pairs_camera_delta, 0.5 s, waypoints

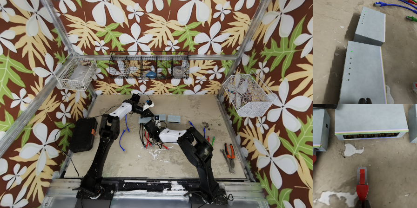R 10 192 958, 5 1 100, 100 -2 -5, 6. L -29 89 1031, 88 38 29, 4 56 -83, 0. Camera 886, -2 -65 -76

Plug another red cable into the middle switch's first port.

R: position x=-8 y=-13 z=+26 rotation rx=-0.9 ry=-2.1 rz=+0.2 grip=-6 | L: position x=+0 y=-1 z=-2 rotation rx=+0.4 ry=-0.1 rz=+0.0
